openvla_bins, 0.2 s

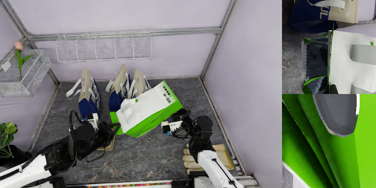R 150 67 718, -57 -62 54, 0 -65 -76, 0. L -103 139 638, 60 -32 74, 34 -73 -60, 2. Camera 824, -2 -64 -77

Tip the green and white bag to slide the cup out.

130 131 133 125 128 127 0 127 142 143 129 130 125 0
